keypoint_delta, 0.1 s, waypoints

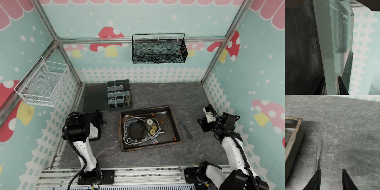R 393 746 385, -22 65 73, 96 2 28, 34. L -327 861 509, -18 37 91, -5 -93 37, 17. Camera 886, 1 79 62, 100 -1 0

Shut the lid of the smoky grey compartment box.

R499501500497500500506499502 L508478504494491500474477504
